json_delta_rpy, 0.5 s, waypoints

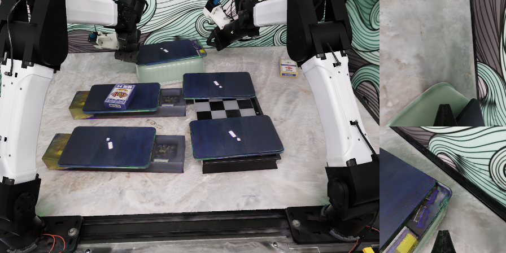R 619 -98 89, 57 60 -57, 73 -69 1, 0. L 571 174 76, 62 17 -76, 78 -17 60, 0. Camera -218 -13 508, 71 -1 -70, -3 -100 -2

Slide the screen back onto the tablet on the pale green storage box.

{"right": {"position": {"x": -4.4, "y": 4.3, "z": -9.5}, "rotation": {"roll": 0.7, "pitch": 0.8, "yaw": 0.9}}, "left": {"rotation": {"roll": 0.0, "pitch": -0.1, "yaw": 0.0}}}
